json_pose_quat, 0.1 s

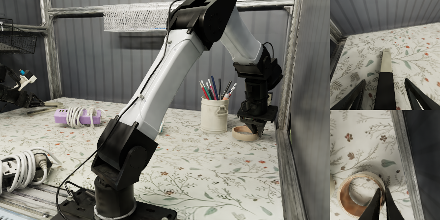R 481 -520 26, 39 -11 -92, -24 -97 2, 8. L 457 384 48, 85 -23 -47, -25 -97 0, 78. Camera -300 -512 298, 90 35 -26, 36 -93 0
{"right": {"position": [0.481, -0.520, 0.026], "rotation": [0.033, 0.971, -0.118, 0.203], "gripper": 0.008}, "left": {"position": [0.457, 0.384, 0.048], "rotation": [0.067, 0.850, -0.109, 0.511], "gripper": 0.078}}

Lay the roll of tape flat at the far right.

{"right": {"position": [0.476, -0.518, 0.021], "rotation": [0.028, 0.973, -0.132, 0.186], "gripper": 0.000}, "left": {"position": [0.455, 0.384, 0.046], "rotation": [0.067, 0.850, -0.111, 0.511]}}
